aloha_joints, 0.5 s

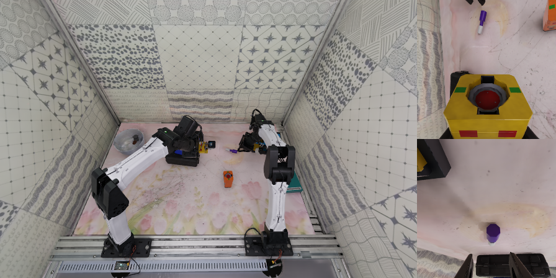R joints 0 133 115 -62 -25 111, 491 -239 60, 15 42 -89, -94 34 0, 41. L joints -39 107 104 -53 -2 58, 376 7 215, 44 -34 -83, -88 2 -48, 52. Camera -106 -40 878, 63 -1 -78, -1 -100 1
[-0.689, 1.866, 1.822, -0.931, -0.042, 1.006, 0.56, -0.004, 2.320, 2.000, -1.077, -0.433, 1.934, 0.44]

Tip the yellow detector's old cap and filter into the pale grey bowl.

[-0.858, 1.789, 1.588, -0.474, -0.056, 0.708, 0.43, -0.004, 2.320, 1.995, -1.077, -0.433, 1.934, 0.46]
